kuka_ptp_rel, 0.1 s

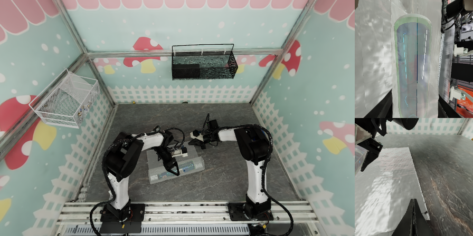R joints 16 127 69 -5 -62 -61, 368 -42 14, -5 90 -43, 100 6 1, 0. L joints -32 115 68 -58 46 42, 188 50 33, -53 -53 -66, -70 -17 70, 54. Camera -58 45 796, 63 0 -77, -1 -100 0

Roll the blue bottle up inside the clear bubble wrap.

L: PTP_REL {A1 -0.01, A2 0.00, A3 -0.01, A4 0.08, A5 0.00, A6 -0.10}
L: GRIP(42.5)
